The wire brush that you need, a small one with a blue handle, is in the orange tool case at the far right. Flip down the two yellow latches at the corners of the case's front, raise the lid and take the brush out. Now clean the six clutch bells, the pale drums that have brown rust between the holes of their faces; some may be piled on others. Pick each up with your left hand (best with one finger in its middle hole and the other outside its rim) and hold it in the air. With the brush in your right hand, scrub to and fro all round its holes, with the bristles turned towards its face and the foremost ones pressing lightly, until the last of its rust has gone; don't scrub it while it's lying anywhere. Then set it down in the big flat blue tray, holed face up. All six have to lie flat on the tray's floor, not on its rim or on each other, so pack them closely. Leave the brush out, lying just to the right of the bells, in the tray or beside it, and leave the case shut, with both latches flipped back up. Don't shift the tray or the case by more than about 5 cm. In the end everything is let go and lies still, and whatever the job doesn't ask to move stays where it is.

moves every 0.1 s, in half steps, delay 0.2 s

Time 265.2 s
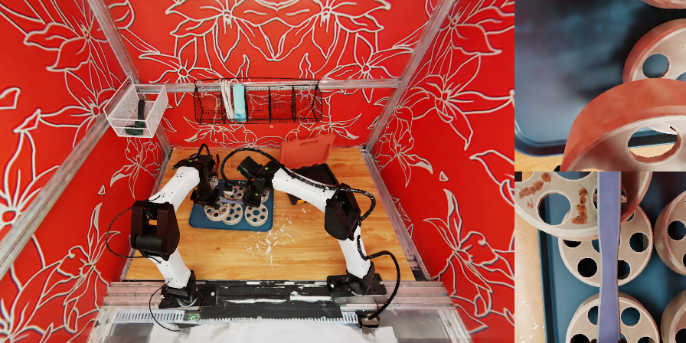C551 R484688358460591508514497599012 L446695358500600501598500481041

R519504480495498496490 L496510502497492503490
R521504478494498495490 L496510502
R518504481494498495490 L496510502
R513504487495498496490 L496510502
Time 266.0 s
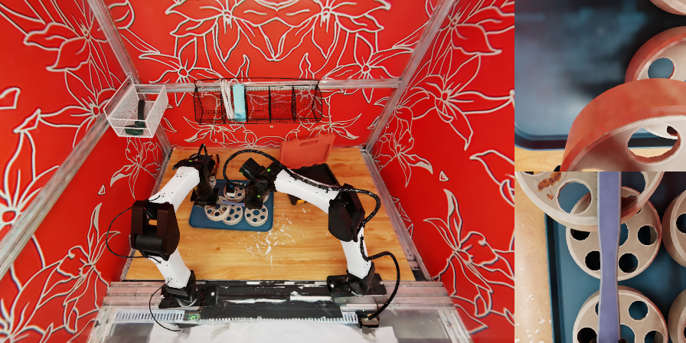C551 R485688356460591507513499599012 L446695358500600501599500490041

L497508500
L497508500
R499500504 L498506499
R496500505 L498504499
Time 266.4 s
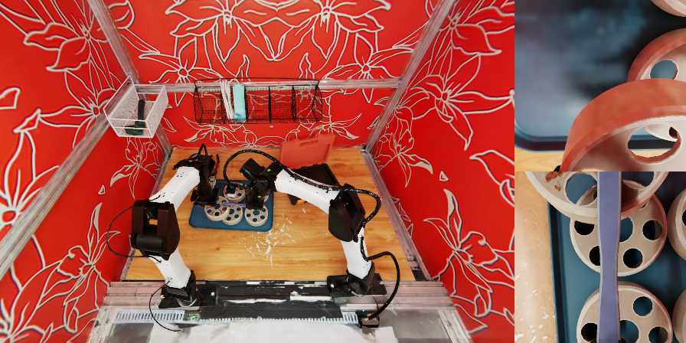C551 R486688355461592505513500599012 L446695359500600501599500490041

R495498506 L500502497
R494498508 L498502496
R494496508
R494496508
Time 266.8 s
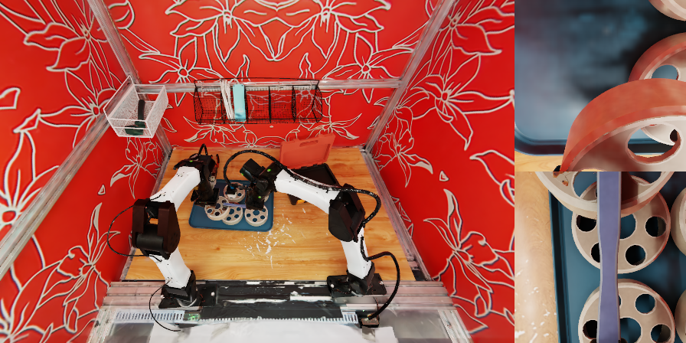C551 R487689355462592505513500599012 L446696359499600501599501490041

R495498506
R495498506
R496498505
hold
hold
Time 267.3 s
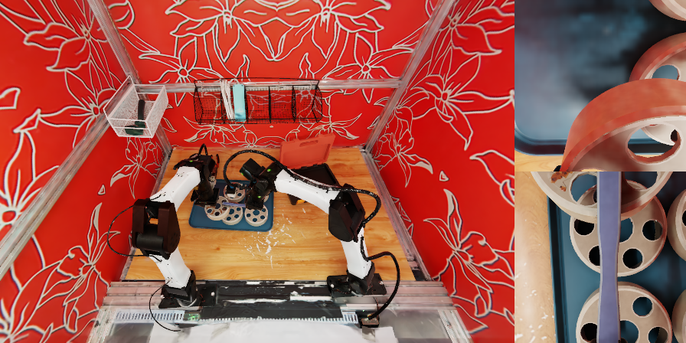C551 R486688355461592506513499599012 L446696359499600501599501490041

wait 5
R503508503498500493490 L500500500500494500490
R506518505497500487490 L500500500500488500490
R519522508496502483490 L500500500500488500490
R536532504494502482490 L500500500500490500490
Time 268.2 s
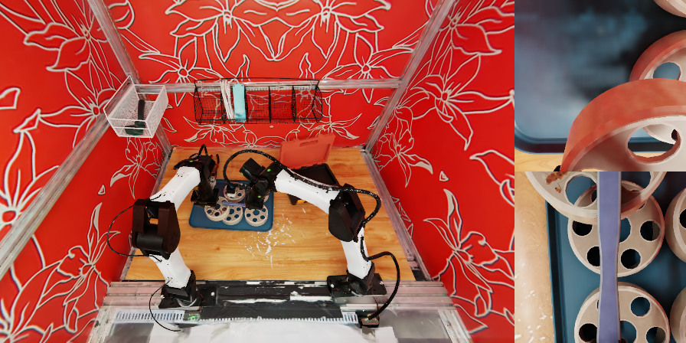C551 R486688356461592506513499599012 L446696359499600500600501491041

R541532500493502484490 L500500500500494500490
R540526499493502489490
R520516498495500493490
R501508493496500499490
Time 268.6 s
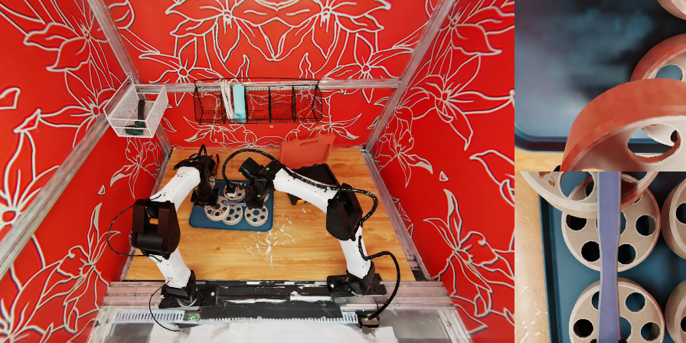C551 R487689357464593507513498599012 L445696359499600500600501494041

R518512494495502493490 L503496503
R539520496495502488490 L503496503
R523512498496502492490 L502496504
R504506493497500497490 L502496504
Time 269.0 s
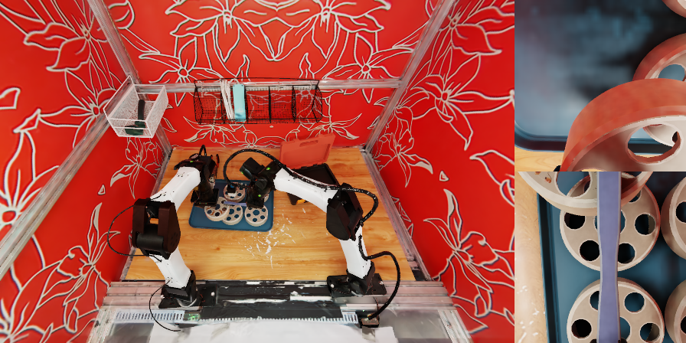C551 R487689357464593506513498599012 L445696358498600500600502495041

R524512493494502492490 L502496504
R545520496493504486490 L503496503
R521502484493504489490 L502496504503486500490
R497486469494504492490 L502496504503474500490
R485478464495502493490 L502496504501470498490
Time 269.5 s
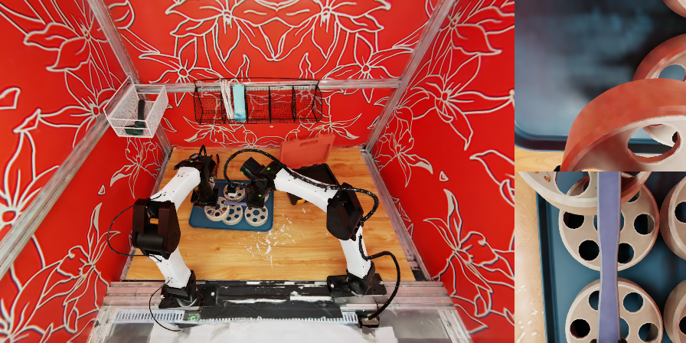C551 R487689357464593506512498599012 L445696358498600500600502496041

R477488471496502499490 L502496504503460500490
R477508481497500503490 L502496504503452500490
R495528496494502498490 L502496504503450500490
R506538505494504495490 L499496504503450500490
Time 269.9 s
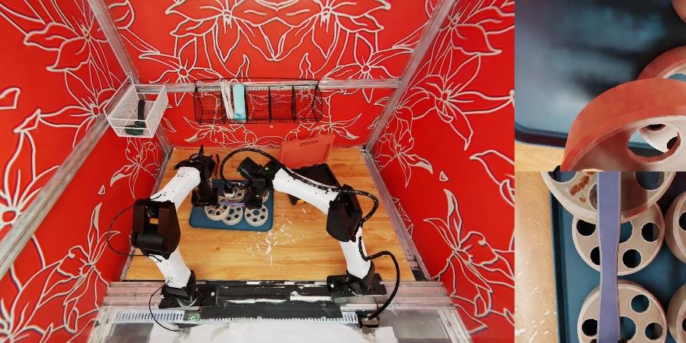C551 R485686354464593507511497599012 L445696358498600499599502514041

R524542496490504490490 L499496504503464500490
R537548486489504485490 L499496504503478500490
R541542482490502487490 L500496503503490500490
R540526483492502491490 L502496504
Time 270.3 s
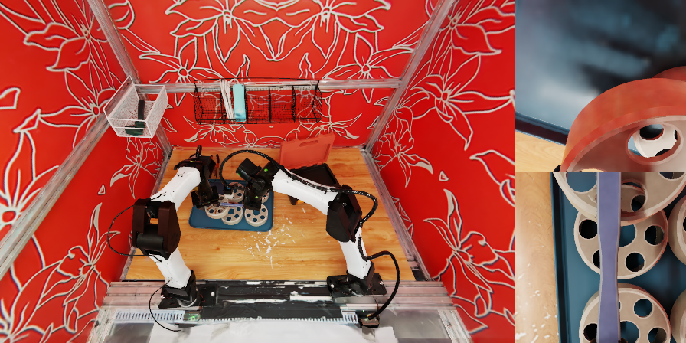C551 R486689353465594505511499599012 L445696358498600499595502533041

R525498492497502497490 L502496504
R507478504500502503490 L502496504
R493488512 L502496504
R482496519 L502496504
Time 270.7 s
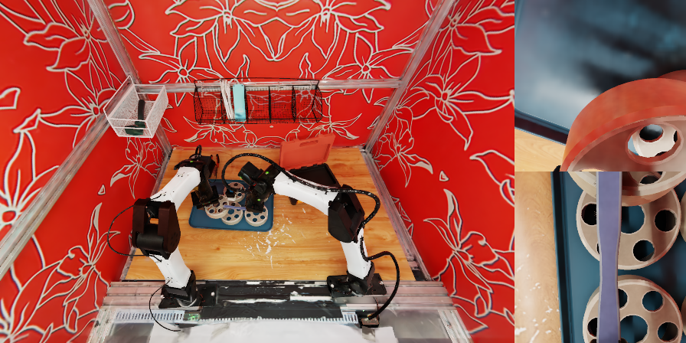C551 R487690353466594505512499599012 L445696358498600499594502534041

R500512510497502495490 L499496504
R525536495490502484490 L499496504
R542540483488502483490 L499496504
R548534480490502487490 L499496504
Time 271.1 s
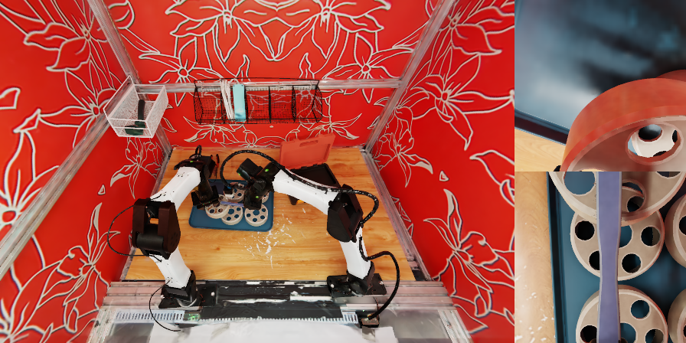C551 R485687355463593507512497599012 L445696358499600499594502535041

R526520490494502495490 L500496503
R499492502499502504490 L500496503
R516500490495502496490 L500496503
R538508479493502489490
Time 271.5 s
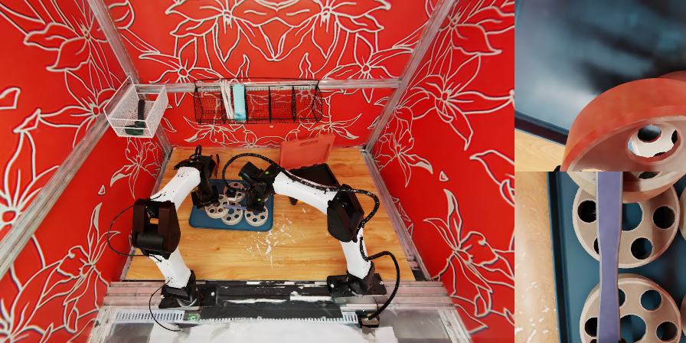C551 R488691354466594505512499599012 L445696358499600500594501535041

R512494473492502491490 L499496502501488498490
R484476469494502492490 L499498502501478498490
R459462471495502496490 L499498502501468498490
R461474475495502496490 L502498501501474498490
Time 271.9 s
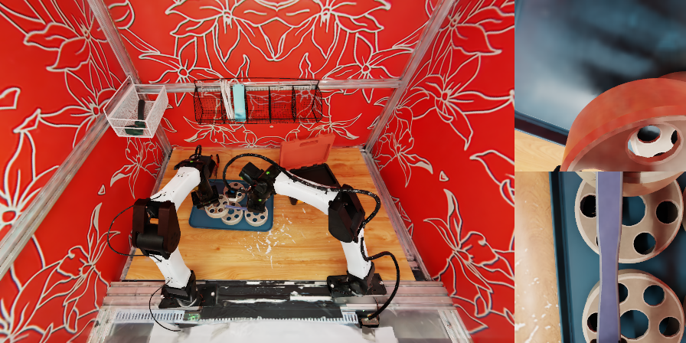C551 R488690352468595505513500599012 L445696359499600500593501537041

R470502480494504495490 L503498500501466498490
R478524489492506494490 L501498498500458500490
R474528497494506495490 L501498498500448500490
R470522499495504496490 L501498498500442500490
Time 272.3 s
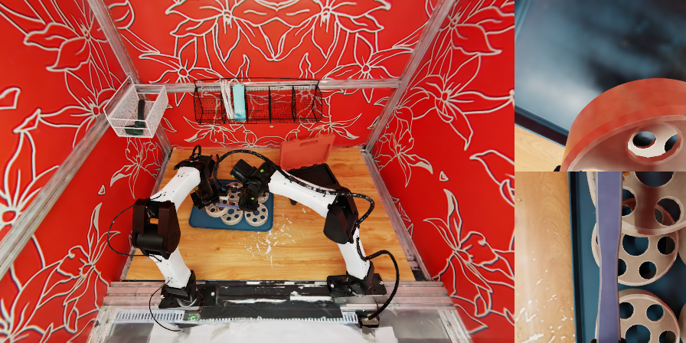C551 R481683350465593506511498599012 L445696359499600500587501549041

R471516504 L498498499500442500490
R475514508497502497490 L498498499500446500490
R484516510 L498498499500454500490
R494522508495502496490 L498498499500462500490
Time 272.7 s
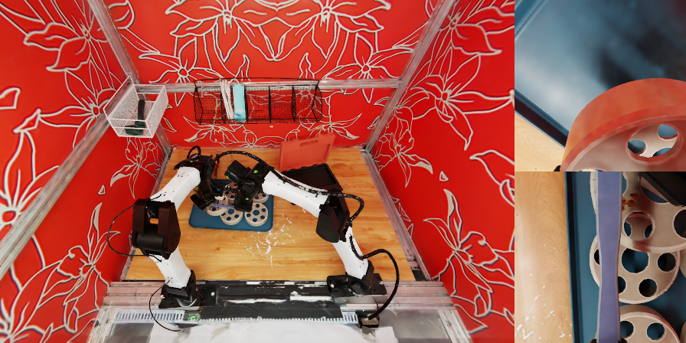C551 R475685352463593507511498599012 L445696359499600500570501571041

R496524507495502496490 L498498499500466500490
R497524510495502496490 L498498499500468500490
R494524513 L498498499500470500490
R493522515 L498498499500474500490
